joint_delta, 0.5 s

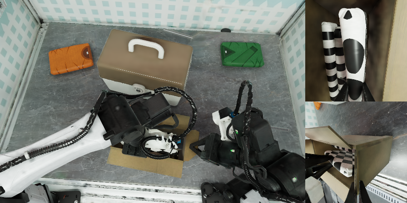R joints 27 37 48 -63 -25 53, 130 -161 213, 31 62 -72, -19 -70 -69, 2. L joints -63 101 96 -76 5 41, 152 -20 181, -2 -17 -99, -97 23 -2, 21. Camera 19 -34 807, 39 -2 -92, -4 -100 1

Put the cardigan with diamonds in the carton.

R500500500500500500498 L495512454536467489479
